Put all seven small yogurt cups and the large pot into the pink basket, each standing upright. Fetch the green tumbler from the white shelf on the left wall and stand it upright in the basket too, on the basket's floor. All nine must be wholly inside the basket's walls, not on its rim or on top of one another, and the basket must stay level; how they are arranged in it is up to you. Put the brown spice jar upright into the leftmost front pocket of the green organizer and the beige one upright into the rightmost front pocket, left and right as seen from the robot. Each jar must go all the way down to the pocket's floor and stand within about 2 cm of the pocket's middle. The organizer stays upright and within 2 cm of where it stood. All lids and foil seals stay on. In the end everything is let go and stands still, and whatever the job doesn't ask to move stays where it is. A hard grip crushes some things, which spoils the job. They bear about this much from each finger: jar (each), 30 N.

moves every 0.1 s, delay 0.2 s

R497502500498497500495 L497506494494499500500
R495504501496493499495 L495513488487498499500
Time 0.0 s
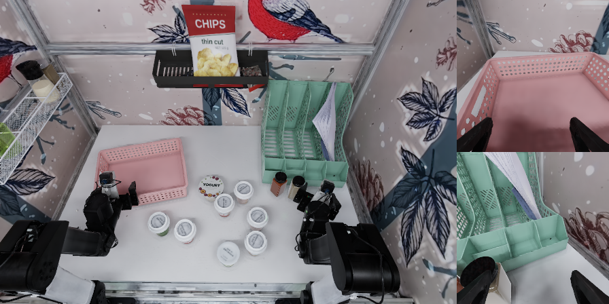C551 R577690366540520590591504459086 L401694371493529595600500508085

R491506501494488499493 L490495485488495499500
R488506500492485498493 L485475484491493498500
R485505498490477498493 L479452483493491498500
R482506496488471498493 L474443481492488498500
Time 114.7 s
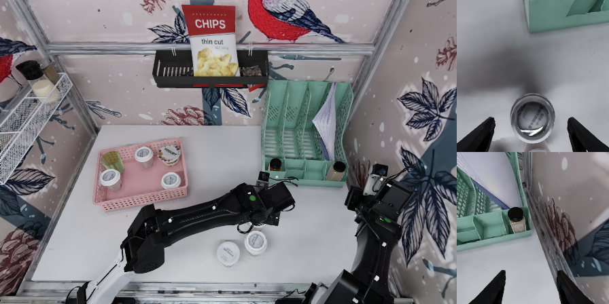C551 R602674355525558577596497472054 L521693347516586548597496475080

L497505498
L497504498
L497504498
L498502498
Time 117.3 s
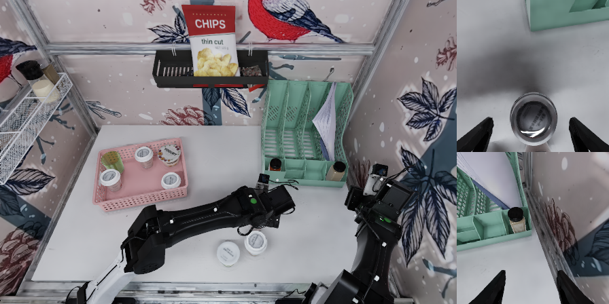C551 R602674355525558577596497472054 L521695347515586549597497475084

L501529499
L498527499499500502500
L498519499499500502500
L501511500
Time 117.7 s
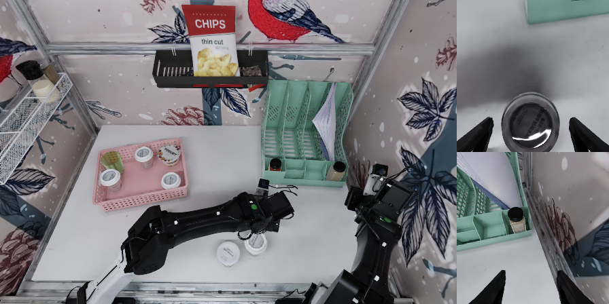C551 R602674355525558577596497472054 L521702346515586549597497475084

L500511499
L499511499
L499510499
L500509499
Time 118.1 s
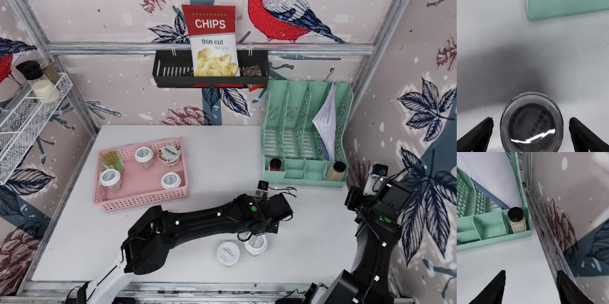C551 R602674355525558577596497472054 L521703346515586549597497475084

L500509500
L500509500
L500509499
L499508499
L499507499
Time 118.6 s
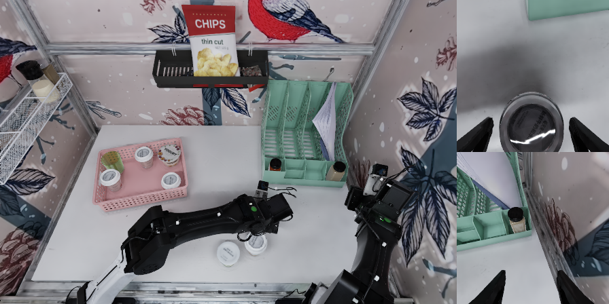C551 R602674355525558577596497472054 L521703346516586549597496475084

L499505499
hold
hold
hold
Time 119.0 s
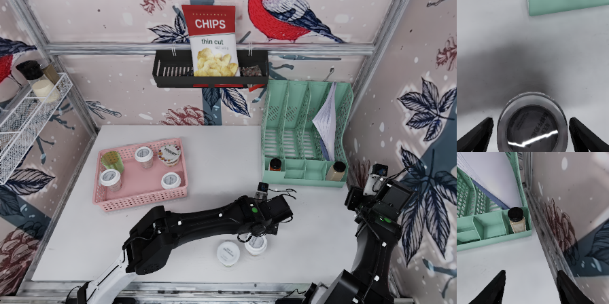C551 R602674355525558577596497472054 L521705346514586548597498475084

hold
L500499500500500500495
L500499500500500500495
L500499501500500500493
L500499500500500500493
L500499500500500500493
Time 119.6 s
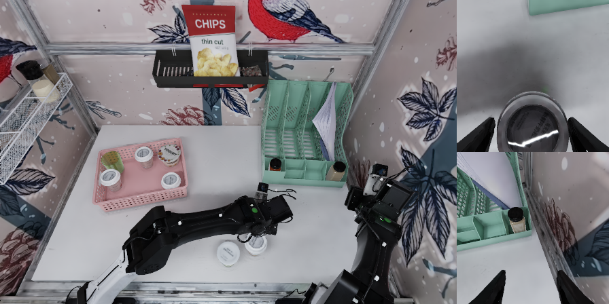C551 R602674355525558577596497472054 L521705345514586548597498475079

L500499500500500500493
L500499501500500500493
L500499501500500500495
L500499501500500500495
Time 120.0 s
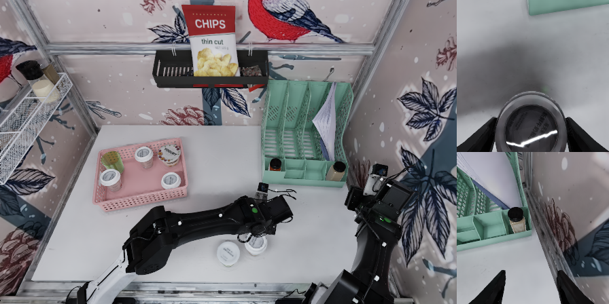C551 R602674355525558577596497472054 L521705345514586548597498475072

L500499500500500500506
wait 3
L495495499499500503500
L489490497498500506500
L494473498498503505500
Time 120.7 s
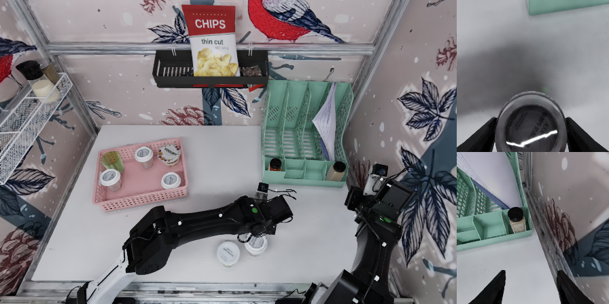C551 R602674355525558577596497472054 L521705345514586548597498475072

L501457501499506502500
L509445504501520498500
L512443504501533496500
L499448503500540497500
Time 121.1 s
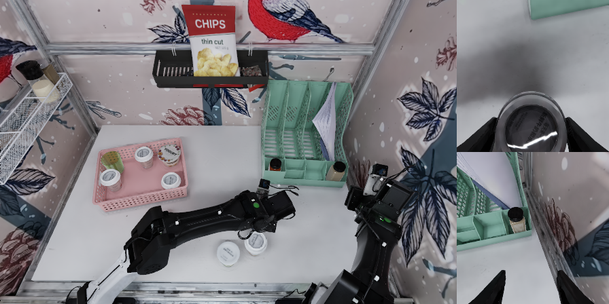C551 R602674355525558577596497472054 L521698345513587547596501472072

L490440507501540495500
L475436514502527493500
L468436518503516491500
L453446522504495492500
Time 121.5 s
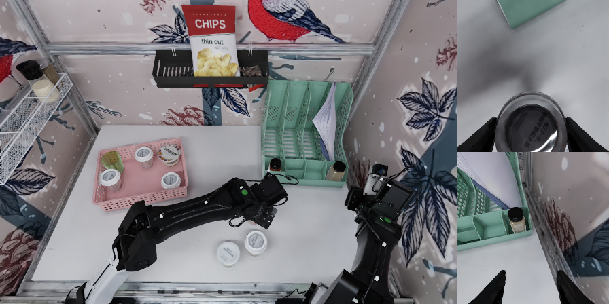C551 R602674355525558577596497472054 L519690347523590537583502444072

L440454526504479492500
L430465528504473493500
L424471530504471494500
L420476531505471495500
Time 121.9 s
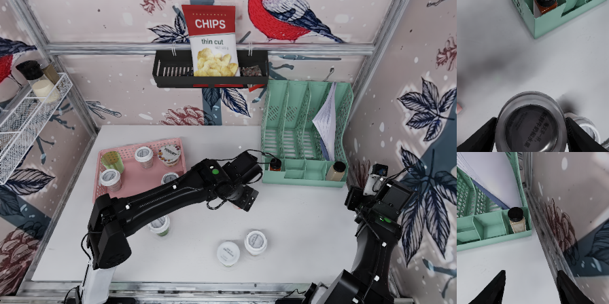C551 R602674355525558577596497472054 L503678354524589539585500448072

L420477531506471495500
L420479530506471495500
L421479530506471495500
L421479530506472495500
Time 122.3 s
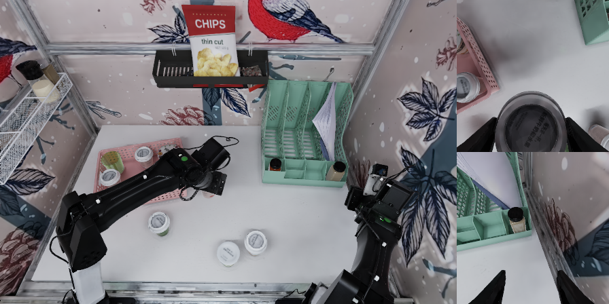C551 R602674355525558577596497472054 L477677364510589544597501476072

L420481528506472496500
L420482526506472498500
L420483525506472498500
L420483525506472499500
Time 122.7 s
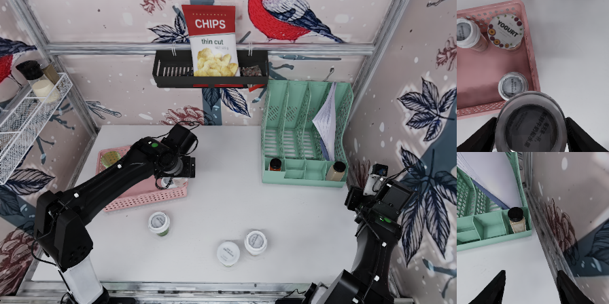C551 R602674355525558577596497472054 L451676374497589546600500507072

L420483525506472499500
L428485528508473499500
L437489532509474498500
L453505531509481499500
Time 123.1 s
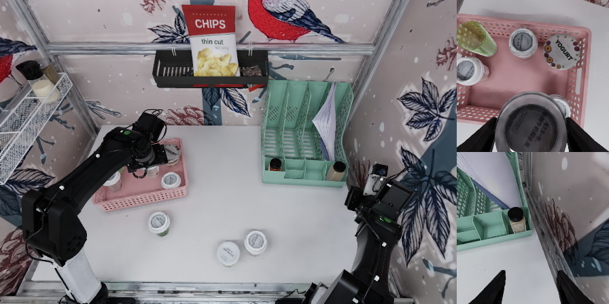C551 R602674355525558577596497472054 L425675382483588544593500537072

L464516530510487499500
L477526523509493499500
L484535516508496499500
L491535510506498500500
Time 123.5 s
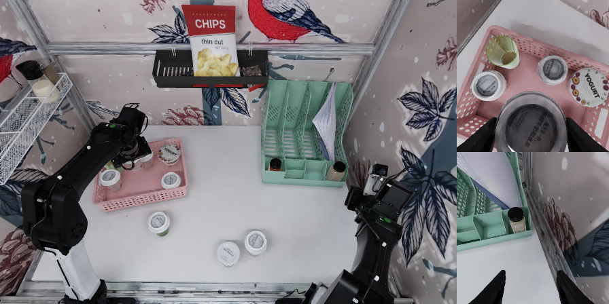C551 R602674355525558577596497472054 L409679389475587543584498555072

L494530506504499500500
L497516506504499500500
L497507505504499500500
L497500505504499500500
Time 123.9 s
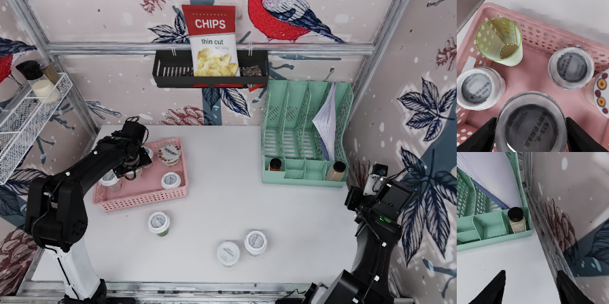C551 R602674355525558577596497472054 L407693388473588540583499556072

L497498504504499500500
L496497504504499500500
L496497504504499500500
L496496504503499500500
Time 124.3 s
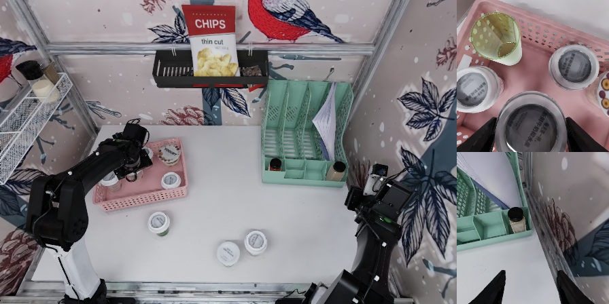C551 R602674355525558577596497472054 L407695388473588540583499556072

L496496504503499500500
L497496504503499500500
L497496503
L498497501
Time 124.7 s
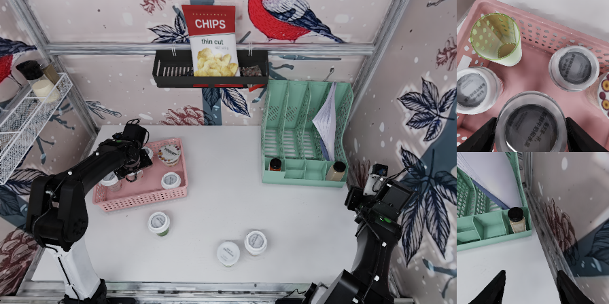C551 R602674355525558577596497472054 L407695389473587541582499557072

L499497500
L500496500
L500496500
L500496500
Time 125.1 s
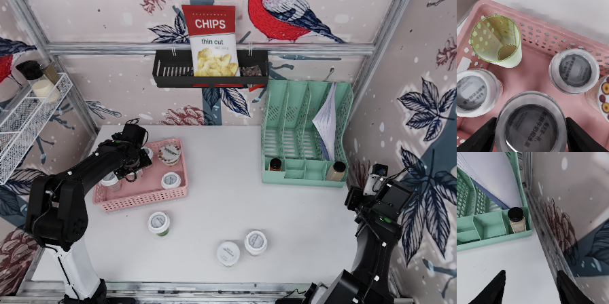C551 R602674355525558577596497472054 L406695389473587542582498557072

L500496500
L500496500
L500496500
L500496500
L500496500
L500497500
L500497500
L500497500
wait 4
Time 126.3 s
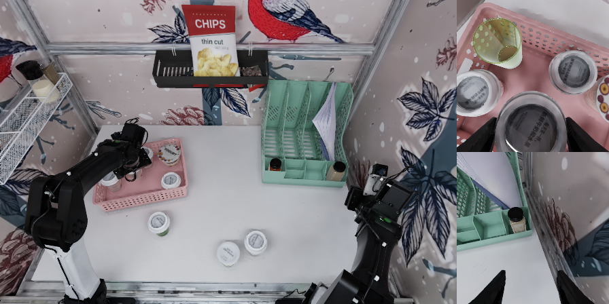C551 R602674355525558577596497472054 L406694389473586543582497557072

L498506507502501500500
L496512515504501500500
L493522518503501500500
L491534517
L494542509497501500500
L498545500493501500500
L501535498494502500500
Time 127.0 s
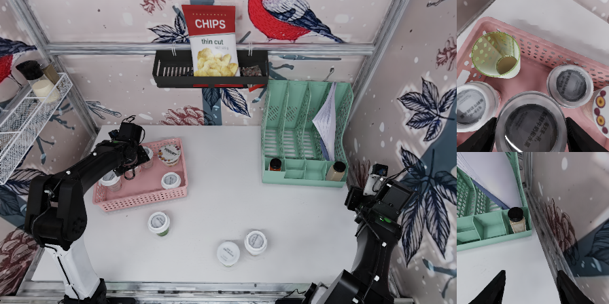C551 R602674355525558577596497472054 L403695394473584547581494558072

L503524500496502499500
L503519501497502499500
L503519501497502499500
L503519500497502499500
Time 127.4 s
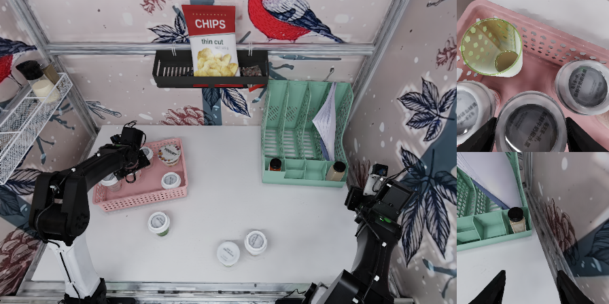C551 R602674355525558577596497472054 L402701393472585545581496558072

L503519500497502499500
L503518499497502499500
L503514499497501499500
L502506499
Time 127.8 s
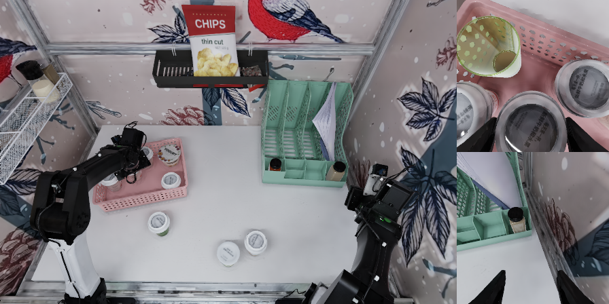C551 R602674355525558577596497472054 L402703393472585544582497558072

L501502500
L501502500
L501502500
L501502500
L501502500
L501502500
L501502499
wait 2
L501501499499500500514
L500501499499500500507
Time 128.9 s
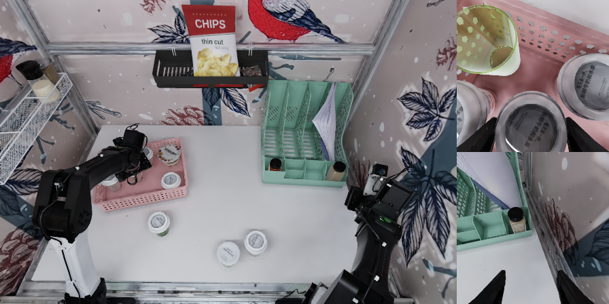C551 R602674355525558577596497472054 L403705393473586543582497557072

hold
L499495500
L499493500
L498493501
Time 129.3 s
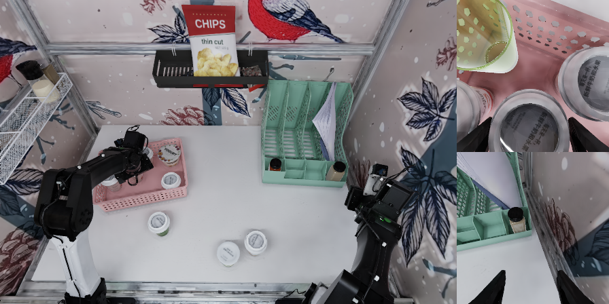C551 R602674355525558577596497472054 L403707393474587542582497557080

L498493501
L498494501
L499495500
L498490494499500501500
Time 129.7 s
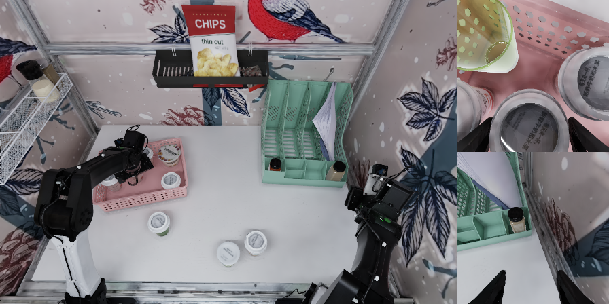C551 R602674355525558577596497472054 L403707393474587542582497557080

L498485489496500502500
L499468488496500501500
L499452491
L506446494501502501500
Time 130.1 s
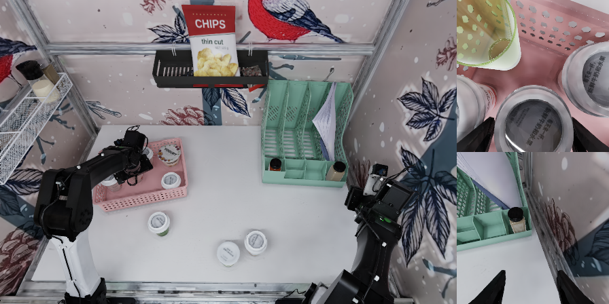C551 R602674355525558577596497472054 L403706391474588539582500557080

L512449494503504501500
L525467486501511501500
L539481479499517501500
L556492468497524501500
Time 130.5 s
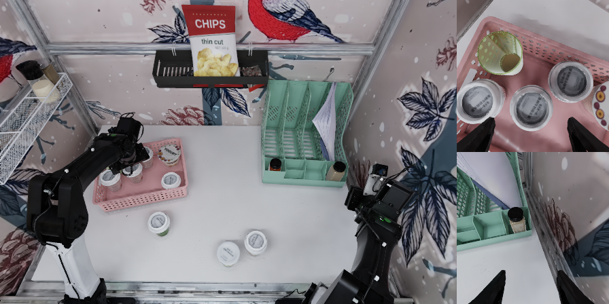C551 R602674355525558577596497472054 L404690392474587542583497556080

L566499458495528501500
L573503452494531500500
L575502451494532500500
L575502450494532500500
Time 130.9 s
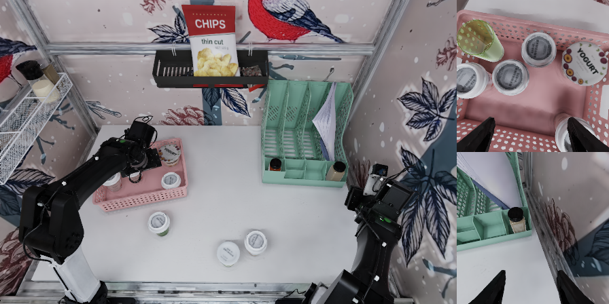C551 R602674355525558577596497472054 L421686383483587546594500535080

L575503450494532500500
L574505449494532500500
L572505449493533500500
L571505448493533501500
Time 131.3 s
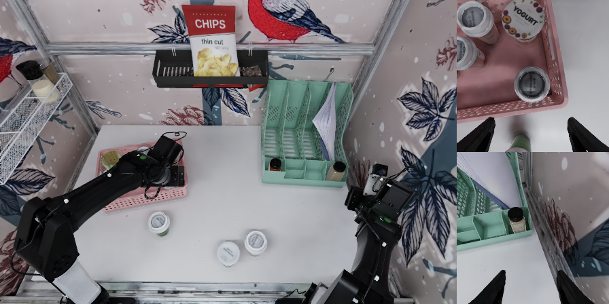C551 R602674355525558577596497472054 L447685368498589546600501501080

L571504448493533501500
L574502450494533500500
L575503452493533501500
L574509452492533502500
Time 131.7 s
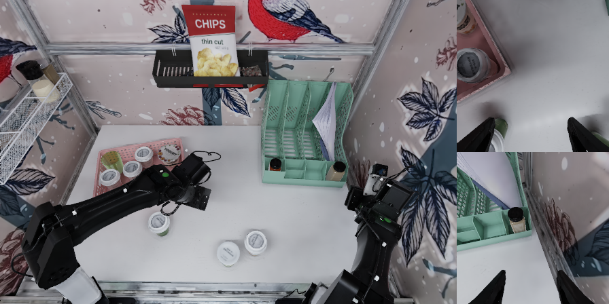C551 R602674355525558577596497472054 L470684353513591540594502467080

L573511450492533503500
L571511451493533503500
L570509453493532502500
L561513462495528501500
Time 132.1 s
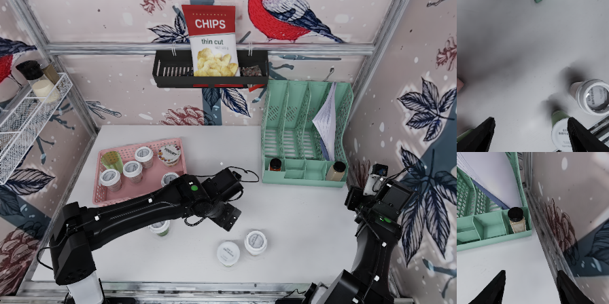C551 R602674355525558577596497472054 L495683339524592530578500437080

L553519470496523500500
L535528480496514500500
L525533487497507500500
L514530491497504501500
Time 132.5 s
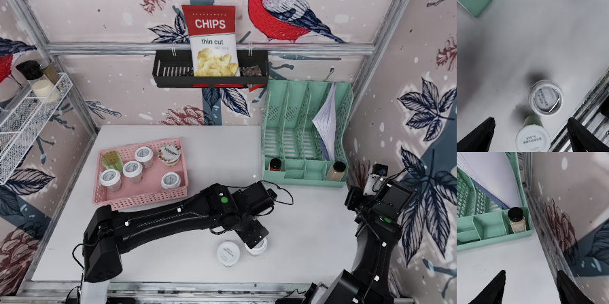C551 R602674355525558577596497472054 L515685328532593521559498419080

L507526492497503501500
L503522492497503502500
L503519492497503502500
L504516493497503501500
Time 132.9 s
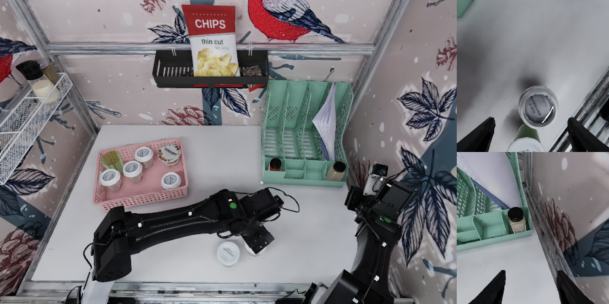C551 R602674355525558577596497472054 L518690327532593519556498417080

L504515493497503501500
L504515493498502501500
L504516493498502501500
L502514494498502501500
L502510495
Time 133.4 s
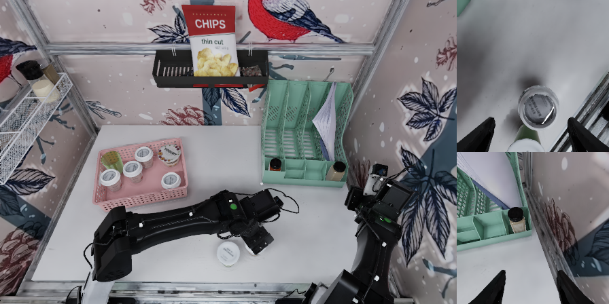C551 R602674355525558577596497472054 L519691327531593519556498417080

L501504498
hold
hold
hold
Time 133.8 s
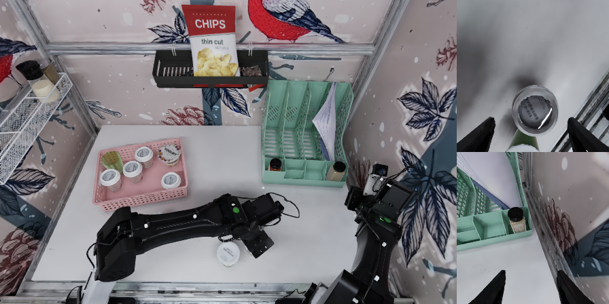C551 R602674355525558577596497472054 L519695326531594517555497416080

hold
hold
hold
hold
L500498500
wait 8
L504503500500500499505
L510507499501500497505
L510515499
L509523500
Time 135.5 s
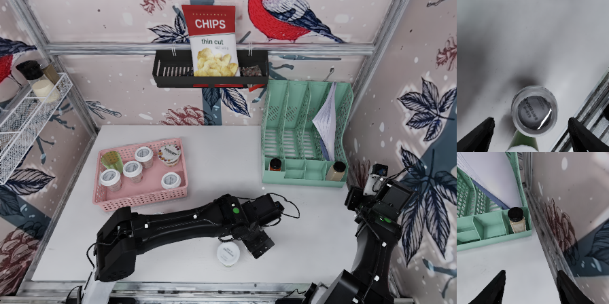C551 R602674355525558577596497472054 L519695325531594517555497416082

L503529500
L501529501500499501500
L499525500499499501500
L498521500499499502500
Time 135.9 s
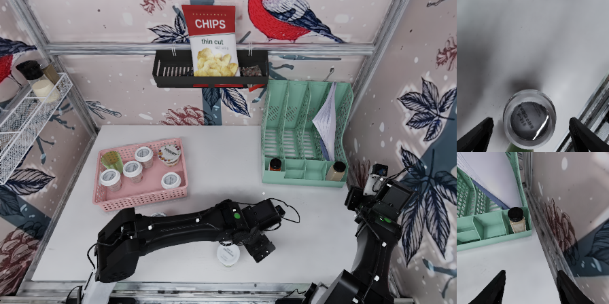C551 R602674355525558577596497472054 L520699324532593517554497416084

L499516500
L500512501
L500510501
L500510501
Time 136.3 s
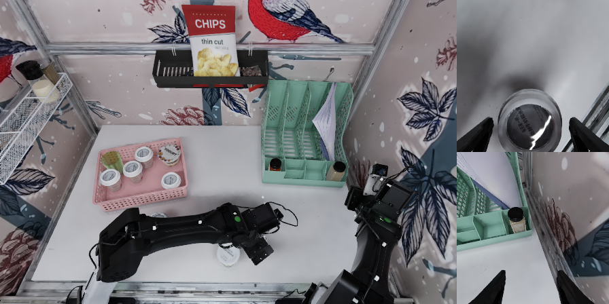C551 R602674355525558577596497472054 L520703324531594516554497416084

L500509501
L500509501
L499509500
L499506500
L500503501
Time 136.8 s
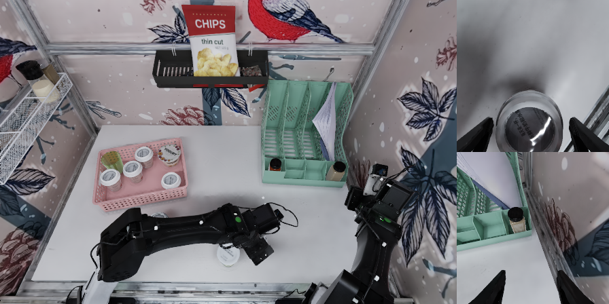C551 R602674355525558577596497472054 L520704324531594516554497416084

hold
hold
hold
hold
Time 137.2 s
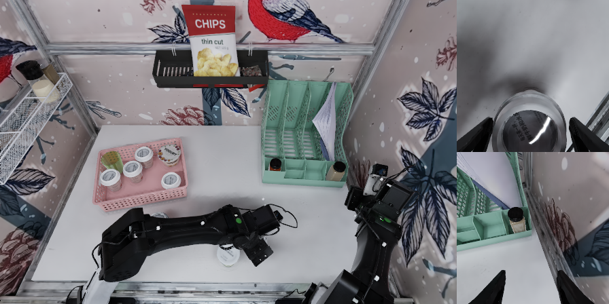C551 R602674355525558577596497472054 L520706324530594516554497416084

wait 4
L500499500500500499495
L500499500500500499495
L500499500500500499493
L499499500500500500493
L499499499500500500493
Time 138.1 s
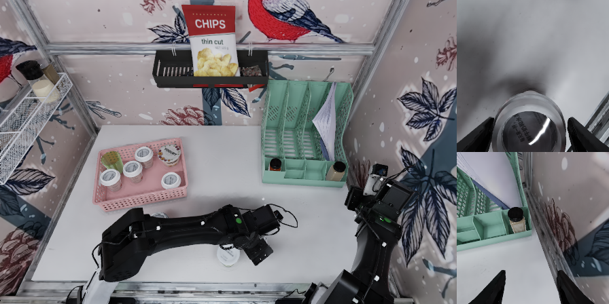C551 R602674355525558577596497472054 L520706324531594516554497416079

L499499499500500500493
L499499499500500500493
L499499500500500500495
L499499500500500500495
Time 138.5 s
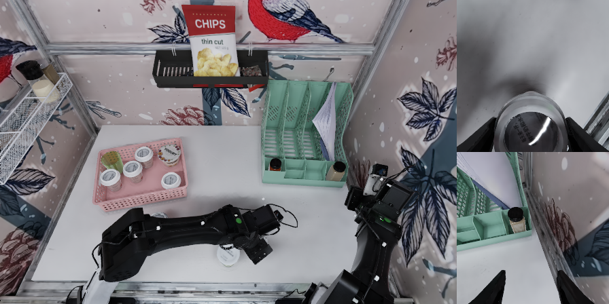C551 R602674355525558577596497472054 L520706324531594516554497416073

L499500500500500500506
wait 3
L492494497499497503500
L485489496498494506500
L479472494497490508500
L476454494497487510500
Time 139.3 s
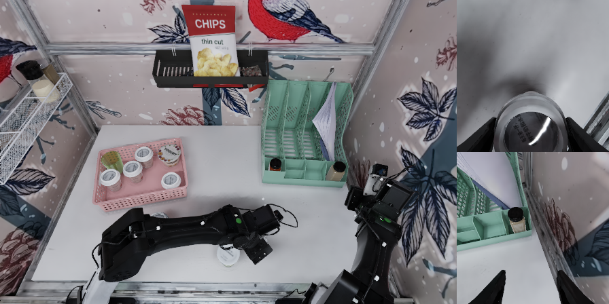C551 R602674355525558577596497472054 L520706324531594516555496417073

L479432498500484506500
L485415502503483501500
L481419508505483497500
L474426513505483495500
